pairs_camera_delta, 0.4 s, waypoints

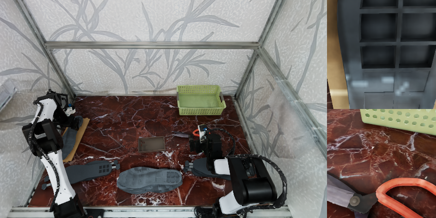R 193 156 952, -20 -34 92, 97 -20 14, 94. L -549 115 1014, 0 64 77, 100 4 -4, 89. Camera 888, 0 -64 -76

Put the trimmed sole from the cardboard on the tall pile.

R: position x=+0 y=+0 z=+0 | L: position x=+6 y=+15 z=+22 rotation rx=-0.1 ry=-0.1 rz=-0.1 grip=-1
